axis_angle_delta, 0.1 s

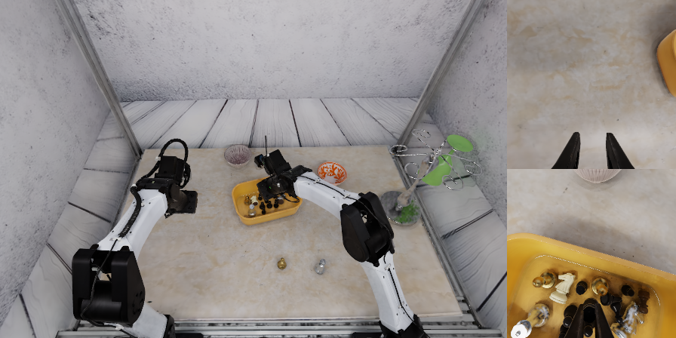R 485 20 77, 48 29 -83, 52 -85 0, 12. L 370 278 144, 42 -3 -91, -7 -100 0, 24. Camera -122 55 887, 66 1 -76, 0 -100 -1

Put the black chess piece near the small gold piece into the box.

right position: -0.8 0.9 -3.2; rotation: -0.34 0.63 0.70 3.6; gripper: 1.0
left position: 0.0 0.0 0.0; gripper: 2.4
